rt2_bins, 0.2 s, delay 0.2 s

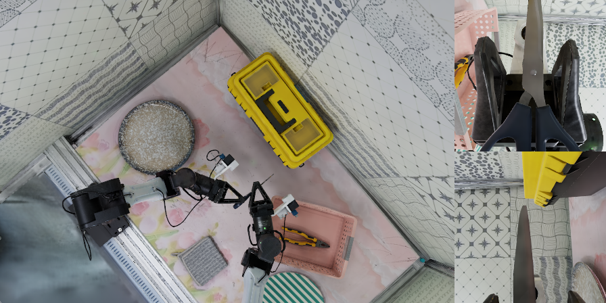R 454 34 176, 52 85 -3, -4 -2 -100, 46. L 387 38 179, 48 -88 -2, 2 -1 100, 67. Camera 402 111 1210, 5 6 -100, 76 -65 0

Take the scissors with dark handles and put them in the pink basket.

0 128 128 128 128 128 127 255 128 128 128 128 128 128 178
